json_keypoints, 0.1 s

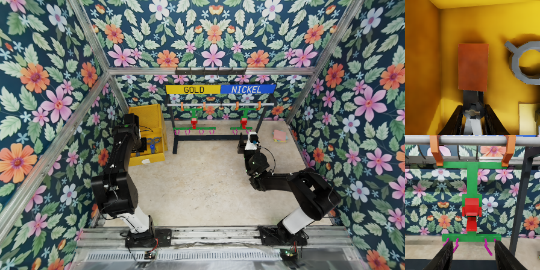R 412 -164 238, 99 0 16, 0 -100 1, 49. L 367 393 179, 29 21 -93, 19 -97 -17, 24. Camera -117 68 886, 63 -1 -77, -1 -100 0
{"right": {"points": [293.3, -164.7, 219.0, 411.6, -129.5, 237.8, 411.8, -198.9, 238.7]}, "left": {"points": [332.6, 367.6, 290.6, 371.4, 372.3, 175.0, 363.3, 414.5, 182.2]}}

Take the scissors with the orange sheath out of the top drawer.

{"right": {"points": [293.3, -164.6, 219.0, 411.7, -128.6, 237.6, 411.9, -199.2, 238.5]}, "left": {"points": [334.8, 365.4, 298.6, 372.4, 376.4, 184.2, 366.7, 405.9, 189.2]}}
